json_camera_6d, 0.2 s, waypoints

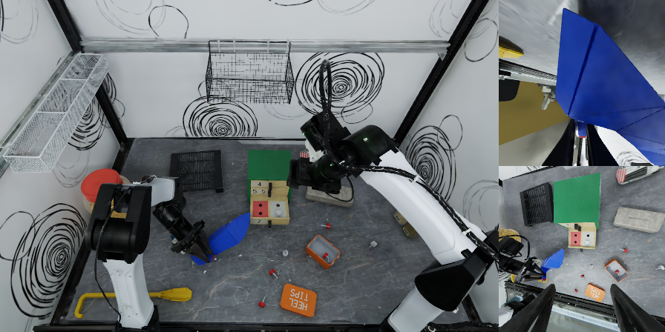R 138 46 718, -25 33 91, 97 15 21, 76. L -117 254 795, 67 74 9, 55 -57 61, 16. Camera 861, 1 -64 -76
{"right": {"position": [0.138, 0.046, 0.718], "rotation": [0.064, -0.934, 0.353, 0.966, 0.146, 0.212], "gripper": 0.076}, "left": {"position": [-0.117, 0.254, 0.795], "rotation": [-0.505, 0.362, 0.784, 0.548, -0.567, 0.615], "gripper": 0.016}}

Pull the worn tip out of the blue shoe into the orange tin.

{"right": {"position": [0.138, 0.046, 0.717], "rotation": [0.068, -0.934, 0.352, 0.966, 0.149, 0.209], "gripper": 0.076}, "left": {"position": [-0.115, 0.256, 0.790], "rotation": [-0.509, 0.408, 0.757, 0.534, -0.540, 0.651], "gripper": 0.000}}
